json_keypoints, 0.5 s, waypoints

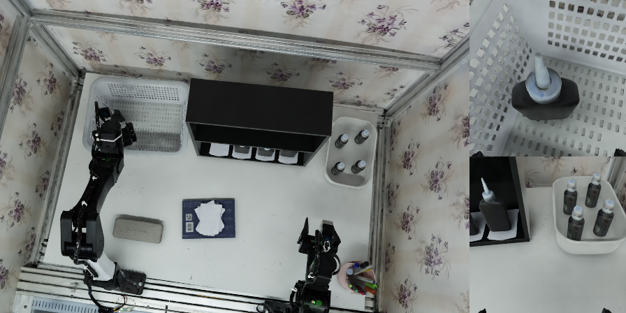R 295 -307 195, 91 -1 -42, -1 -100 0, 70. L 496 410 94, 66 34 -67, 44 -90 -2, 81. Camera 157 -62 1481, 22 4 -97, 20 -98 1
{"right": {"points": [186.2, -305.5, 245.6, 295.6, -261.5, 195.0, 294.5, -352.0, 195.1]}, "left": {"points": [416.4, 368.9, 173.5, 518.3, 364.3, 92.5, 473.9, 455.4, 94.9]}}

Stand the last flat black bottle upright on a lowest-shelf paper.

{"right": {"points": [186.1, -305.1, 245.5, 295.6, -261.4, 195.1, 294.3, -352.0, 195.1]}, "left": {"points": [418.2, 371.9, 176.0, 522.2, 367.4, 97.4, 476.2, 458.4, 97.5]}}
